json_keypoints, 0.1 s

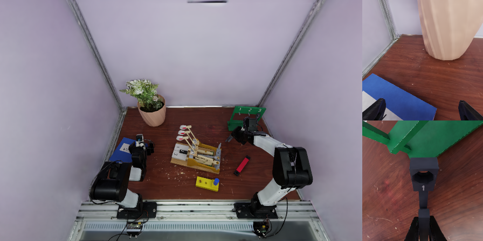R 423 -277 77, 59 11 -80, -51 -71 -48, 10. L 358 325 95, 94 19 -28, 17 -98 -8, 86. Camera -123 67 884, 64 1 -77, 0 -100 -1
{"right": {"points": [352.5, -290.5, 173.3, 431.0, -266.2, 84.6, 415.9, -287.4, 70.3]}, "left": {"points": [245.1, 303.1, 128.1, 367.2, 273.3, 90.4, 349.3, 377.6, 99.5]}}

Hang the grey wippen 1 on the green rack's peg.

{"right": {"points": [358.8, -291.8, 189.7, 455.0, -281.3, 118.0, 449.7, -299.3, 111.0]}, "left": {"points": [245.2, 303.2, 128.2, 367.3, 273.3, 90.7, 349.4, 377.6, 99.6]}}
